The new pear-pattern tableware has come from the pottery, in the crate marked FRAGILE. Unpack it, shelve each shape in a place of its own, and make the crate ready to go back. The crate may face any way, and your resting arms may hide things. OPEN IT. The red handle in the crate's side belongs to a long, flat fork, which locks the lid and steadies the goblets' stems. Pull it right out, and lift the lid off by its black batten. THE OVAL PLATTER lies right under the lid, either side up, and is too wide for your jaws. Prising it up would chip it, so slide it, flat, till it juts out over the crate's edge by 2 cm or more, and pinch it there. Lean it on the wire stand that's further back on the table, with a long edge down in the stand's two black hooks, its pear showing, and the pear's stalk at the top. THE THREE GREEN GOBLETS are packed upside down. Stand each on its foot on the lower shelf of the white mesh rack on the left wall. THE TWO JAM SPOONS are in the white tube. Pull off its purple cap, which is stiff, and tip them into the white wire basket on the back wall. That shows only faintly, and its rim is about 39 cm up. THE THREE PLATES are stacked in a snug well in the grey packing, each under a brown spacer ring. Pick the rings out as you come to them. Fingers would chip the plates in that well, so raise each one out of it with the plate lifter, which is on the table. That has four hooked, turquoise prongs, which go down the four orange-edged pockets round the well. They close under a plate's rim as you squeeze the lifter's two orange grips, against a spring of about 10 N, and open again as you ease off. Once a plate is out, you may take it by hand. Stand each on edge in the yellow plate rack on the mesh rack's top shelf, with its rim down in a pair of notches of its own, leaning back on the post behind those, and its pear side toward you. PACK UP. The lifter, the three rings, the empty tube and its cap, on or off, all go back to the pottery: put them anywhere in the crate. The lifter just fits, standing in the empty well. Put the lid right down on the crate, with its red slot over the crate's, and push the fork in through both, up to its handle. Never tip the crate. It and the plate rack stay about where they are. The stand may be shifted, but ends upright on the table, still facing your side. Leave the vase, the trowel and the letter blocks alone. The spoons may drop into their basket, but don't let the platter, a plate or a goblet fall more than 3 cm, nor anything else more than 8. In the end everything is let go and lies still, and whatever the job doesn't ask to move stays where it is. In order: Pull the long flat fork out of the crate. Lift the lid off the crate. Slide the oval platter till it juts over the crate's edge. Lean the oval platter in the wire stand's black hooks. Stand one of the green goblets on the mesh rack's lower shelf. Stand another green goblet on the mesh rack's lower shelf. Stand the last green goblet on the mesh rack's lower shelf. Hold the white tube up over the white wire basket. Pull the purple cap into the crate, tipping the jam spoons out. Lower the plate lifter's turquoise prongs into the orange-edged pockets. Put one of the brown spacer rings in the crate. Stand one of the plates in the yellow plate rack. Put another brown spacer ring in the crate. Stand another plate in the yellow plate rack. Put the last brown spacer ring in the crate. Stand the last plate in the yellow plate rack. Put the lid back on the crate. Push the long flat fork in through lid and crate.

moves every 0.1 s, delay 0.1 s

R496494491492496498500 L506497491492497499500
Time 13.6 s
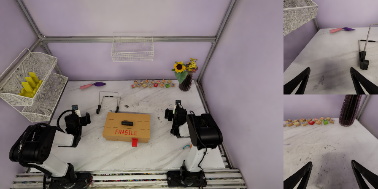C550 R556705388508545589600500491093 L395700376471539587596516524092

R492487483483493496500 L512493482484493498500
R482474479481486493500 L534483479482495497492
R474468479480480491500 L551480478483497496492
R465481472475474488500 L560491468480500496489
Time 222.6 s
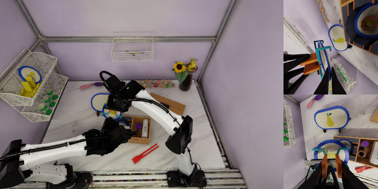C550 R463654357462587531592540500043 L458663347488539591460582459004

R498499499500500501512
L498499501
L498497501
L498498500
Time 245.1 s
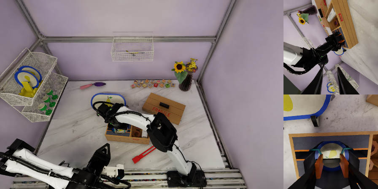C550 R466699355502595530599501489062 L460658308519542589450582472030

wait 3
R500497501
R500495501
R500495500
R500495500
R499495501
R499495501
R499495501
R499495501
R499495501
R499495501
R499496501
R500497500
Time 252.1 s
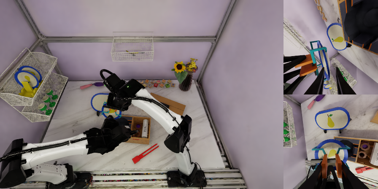C550 R462653359461587531591541500038 L457663348485540590458580457024

L503502502499502497476
L501503501499501497491
L500503501498501498500
L500503501
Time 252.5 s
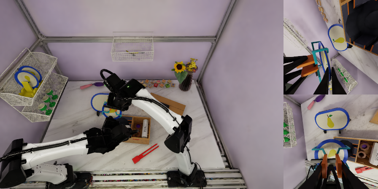C550 R463653359462587532592540500038 L458663348486540591458581458004

L500503501
R499500500500500500523 L500503500
R499500500500500500523 L500503500
R500500500500500500512 L499502500
L498500500
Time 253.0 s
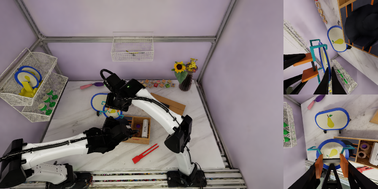C550 R463653359462587532591540500062 L458664349488542590459580457004

L498500500
L498500500
R499506503499500499500 L494502496
R498512505498499498500 L491503491500498501496
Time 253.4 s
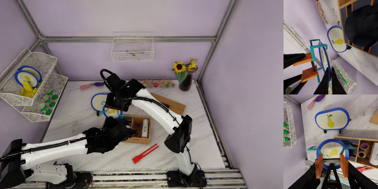C550 R463653359462587531591541500062 L458664348488542590460581457004

R498510511 L492502485
R499508517 L496498481
R499508521 L499495478
R502514523498499496500 L499491478504498498496
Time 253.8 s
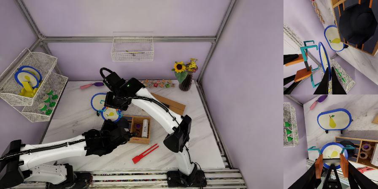C550 R461650360459586532590543501062 L456667344487545589458578454004

R503517525498500496500 L498489480505496498496
R501516526498500496500 L497490481505495497496
R499515520498500497500 L492495478505495500496
R500516512498500496500 L486502476504496504496
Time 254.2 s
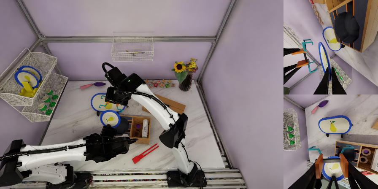C550 R461649367458585533590544501062 L456667337488546588460579454004

R502518505497500495500 L461497488504489505496
R501517504497500495500 L438489503505482504496
R501517505497500496500 L421484515507475502496
R501517505497500496500 L417480518508473500496
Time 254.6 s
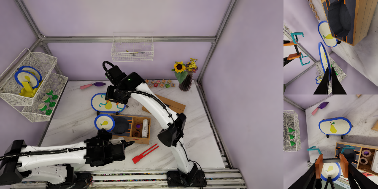C550 R461649368459585533590544501062 L446668334478546586465579449004

R501517504497500496500 L425473520515471493496
R501512503498500497500 L434469522520469488496
R502506502 L450456528530468480496
L465446533538467474496
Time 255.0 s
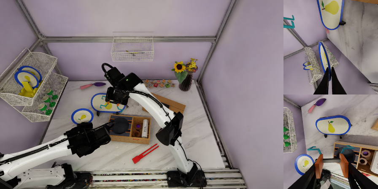C550 R461654369462587531592540500062 L421662341454542578493586450004

R501498501 L474437536545467470496
R500497500 L477430538550466467496
R507489510504503501500 L473431536553466466496
R514480521508506502500 L471432534554466466496
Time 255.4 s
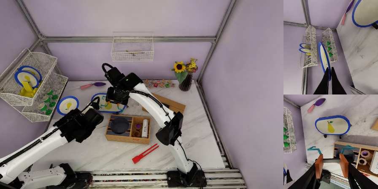C550 R461654369462587531592540500062 L410647351438531572533594488004

R518498505506508493500 L468432534556468467496
R519518484502509482500 L468430536558469467496
R511541463499508475500 L463432536559470469496
R501550449497507472500 L461434537560470470496
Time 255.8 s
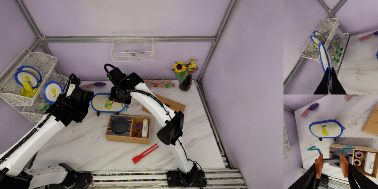C550 R466658371473590534595531495062 L399629362424521561556569546004

R499553453497506475500 L456439536555472476496
R501551465499506479500 L454443535550473481496
R507543484500506485500 L469462523535481488496
R510532497501506491500 L486478511522490494496
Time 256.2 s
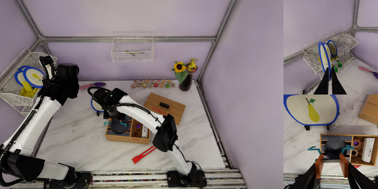C550 R463673354494595529600508495062 L383612373412515545547521586004

R508518506502506496500 L499491502511496498496
R506511506503505498500 L502494500506498500496
R505504506503504499500 L502495500504498500496
R505502504503504498500 L502496500504498500496
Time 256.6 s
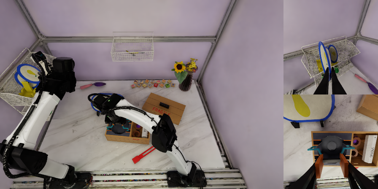C550 R465681353501596528600502493062 L381610375410513542543509590004

R505497504503503499500 L502496500503498500496
R505497503503503499500 L503497500
R504497503503503499500 L503497501
R505497503502503499500 L502499502
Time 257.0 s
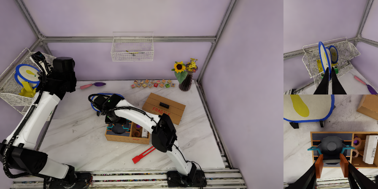C550 R465682353501596528600502492062 L381609374409512541542506591004

R505496502502502499500
R504497501
R503497500
R502497500
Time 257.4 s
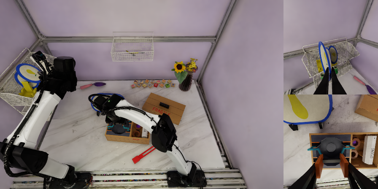C550 R466682354502595530600501490062 L381609375409511541541506591004

R501497499
R501497499
R500497499
R500497499
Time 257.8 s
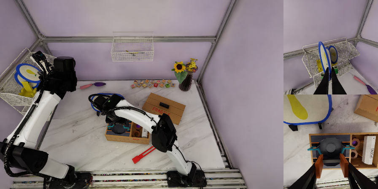C550 R466682354502595530599501490062 L381609375409512540541506591004

R500498500
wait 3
R498503501
R497506503500501501500
R498510504
R498513504
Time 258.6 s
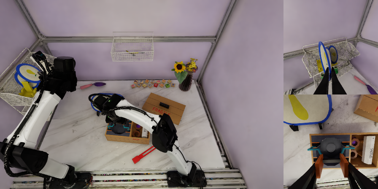C550 R466682354502595530599501490062 L381609375409512540541506591004

R497516504501501502500
R494516505501501503500
R494520504501501503500
R493521505501500503500
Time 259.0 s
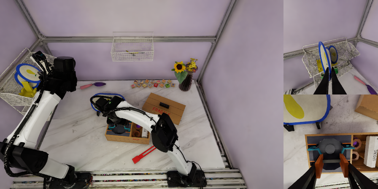C550 R467687355503595530599500489062 L381609375409512540541506591004

R494524503
R494525502
R494524501
R494523501501500502500
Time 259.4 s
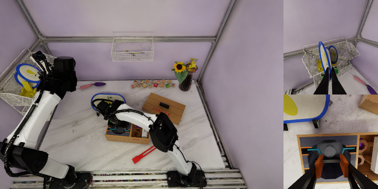C550 R467694355504595530599500489062 L381609375409512540541506591004

R495518500
R496515499500500501500
R497511499
R496506500
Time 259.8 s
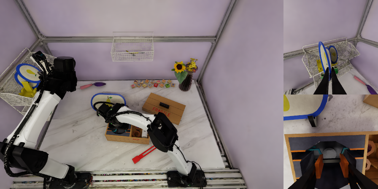C550 R467699355504595530599500489062 L381609375409512541541506591004

R497506499
R497506499
R497506499
R497506499
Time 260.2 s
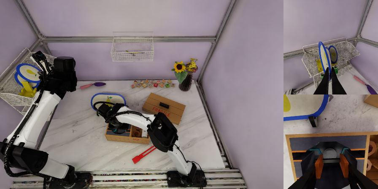C550 R467699355503595530599501489062 L381609375409512541542506591004

R498506499
R499506499
R500506499
R500505498
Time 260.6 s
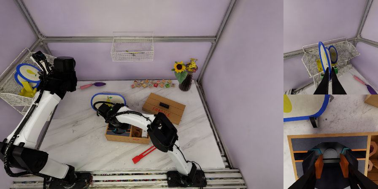C550 R467699355502595531599501488062 L381609375409512541542506591004

R500505499
R500505499
R500504499
R500504499
R500502499
hold
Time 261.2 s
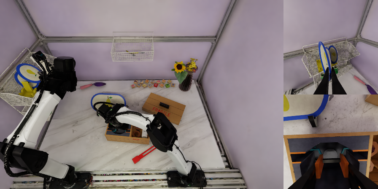C550 R467701355503595530599501488062 L381609375409512541542506591004

hold
hold
R500500500500500500514 L487498503500503500496
R500500500500500500514 L473497505501505500496
R500500500500500500507 L461499503501504500496
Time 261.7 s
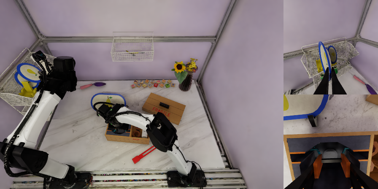C550 R467701355503595530599501488072 L380609376410512542543507590004

L455498498502503500496
R503479495497494498500 L461500495503502498496
R506458490495489496500 L465506494502501496496
R516450502491480496500 L477511495503501492496
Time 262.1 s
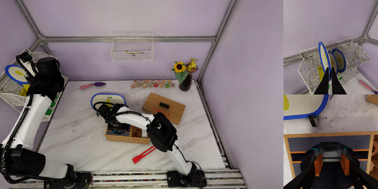C550 R466699355503596529599500490075 L366611375410514541542507591004

R528453513489472496500 L486516496503501489496
R552469528486466495491 L496522497503501486496
R566476537485463496491 L499525498503500485496
R570480539487459499489 L499526497502499484496
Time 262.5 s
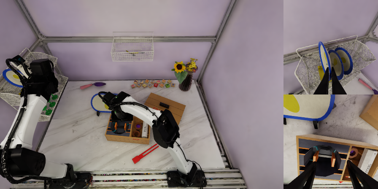C550 R475690362501598519599497511069 L361615374411522541542502591004

R566481537489455503494 L498529497500499484496
R563486534492452505491 L496528494496498486496
R562490533495451507493 L496526490493497488496
R563494535499451508490 L496515497492497492496
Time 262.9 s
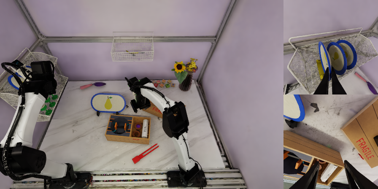C550 R500689378497600506591500542057 L361622373415534540542497591004

R563498536502451508494 L497507505491498495496
R563499539507454506493 L497505505493498497496
R562501543511456505500 L498506501495498498496
R552509536511465504500 L498506499499499498522
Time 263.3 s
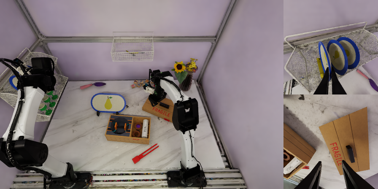C550 R524689391491599505569503572047 L361623374416541536540502591004

R542515528509472503500 L498504499500499499522
R520519514506480502500 L498504499499499499517
R502522504502485502500 L498504499
R491519498500490502500 L508500490498497500500
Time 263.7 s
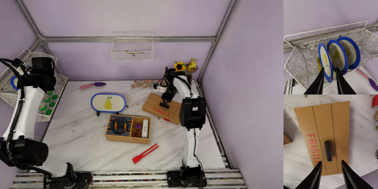C550 R540694398489599510553498585046 L361624374416541536540502592025

R490513499500493502500 L517496480496494501500
R491507499500495503500 L530490478498495504500
R492504499500496503500 L539486480499496507500
R493503498500496503500 L553497483497504508500
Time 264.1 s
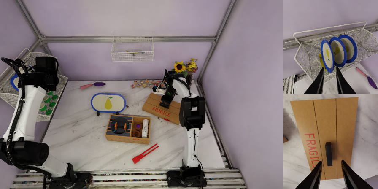C550 R540697398489599509549497587046 L367622371416542535539501592025

R493503498499497502500 L563505484495511509500
R493502498499497502500 L565524475491519506500
R493501498499497502500 L561536463489524504500
R494501498499497502500 L554540456488527502507
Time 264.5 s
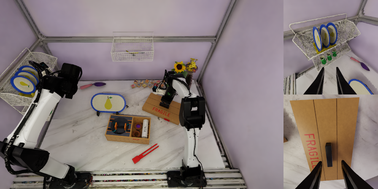C550 R539698398488599509548497588046 L390627368421540547554509583025

R495500498 L554540458489530500507
R497500499 L557543463488532498507
L560547467486533498500
L563549468486534498505
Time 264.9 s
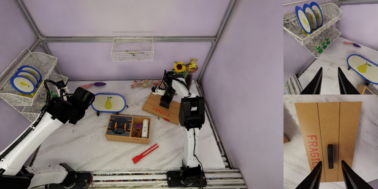C550 R538698398486599509546499589046 L408639354441547565579517560033

L564549468486535498500
R500498500 L565549466486535497500
R500498500 L566547466486536497500
L568546465486536497506
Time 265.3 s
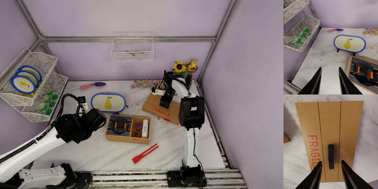C550 R538698398486599508546499589046 L429654344469558575595520523037

L569547464487537497506
L569548463487538497506
L570549462486539497500
L571547461487539497500
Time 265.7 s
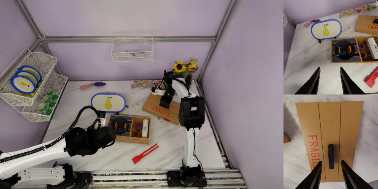C550 R538698398486599508546499589046 L450669333500569572597519483044

L573546460487540496500
L573546458487541496506
L572544457488541495506
L571542459489539495506
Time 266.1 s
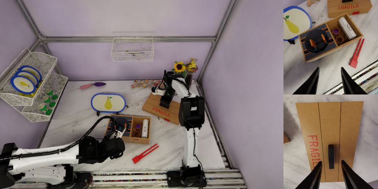C550 R538698398486599508546499589046 L470684322525579556583512446049

L568542460490538494500
L555542468492530496500
L541543474493524497500
L525534483496516498500
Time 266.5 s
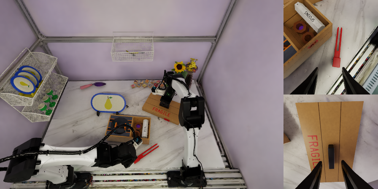C550 R538698398486599508546499589046 L488699312540584536562503422053

L513526490498510498500
L506517494500506498500
L502513496500504499500
L500510497501503500500
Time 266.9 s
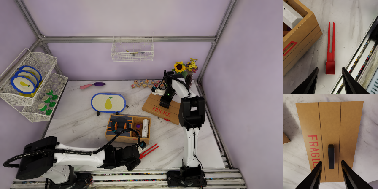C550 R538698398486599508546499589046 L492707310544585530556501417053

L499508497
L498507496
L498507497
L497507496
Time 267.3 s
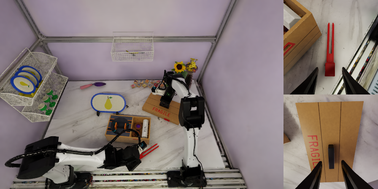C550 R538698398486599508546499589046 L493707310545584530555500417053

L496507496500503502500
L497506497
L499503497
L500501498
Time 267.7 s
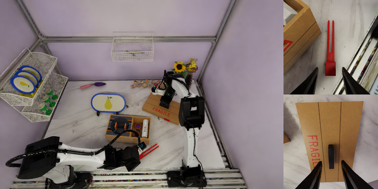C550 R538698398486599508546499589046 L492709310544585530554501416053

hold
hold
hold
hold
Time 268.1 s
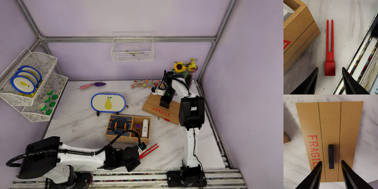C550 R538698398486599508546499589046 L492709310544585529553501415053

hold
R501507503502500500500
R502514505504501501500
R502523501502500500490
R502525497500500500490
R501514500501500500494
R501508502
